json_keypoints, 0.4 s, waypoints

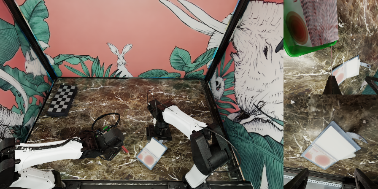R 213 -158 89, -16 11 -98, 3 -99 -12, 76. L 176 29 97, 36 -32 -87, 59 -65 48, 0. Camera -128 -75 881, 63 -1 -77, 0 -100 1
{"right": {"points": [232.1, -170.9, 207.0, 211.0, -110.0, 94.9, 214.2, -205.6, 83.8]}, "left": {"points": [132.2, 68.0, 201.6, 181.6, 22.8, 101.5, 169.7, 35.9, 91.8]}}

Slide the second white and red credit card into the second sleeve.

{"right": {"points": [228.9, -170.9, 211.8, 215.1, -96.8, 102.6, 177.8, -203.4, 93.7]}, "left": {"points": [101.9, -1.1, 158.6, 179.7, -69.1, 96.7, 171.1, -61.3, 80.5]}}
